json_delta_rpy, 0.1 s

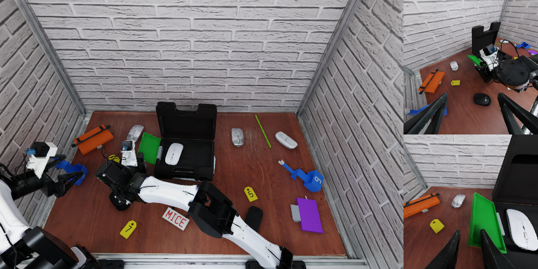R 369 198 149, 94 2 -33, 3 -100 2, 35. L 242 350 282, 72 -55 -41, -62 -79 -2, 90. Camera -119 -43 881, 63 -1 -77, 0 -100 2

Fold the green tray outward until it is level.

{"right": {"position": {"x": 0.3, "y": 2.0, "z": -3.2}, "rotation": {"roll": -0.1, "pitch": 0.3, "yaw": 0.5}, "grip": 0.39}, "left": {"position": {"x": 0.1, "y": -0.3, "z": -0.4}, "grip": 0.99}}
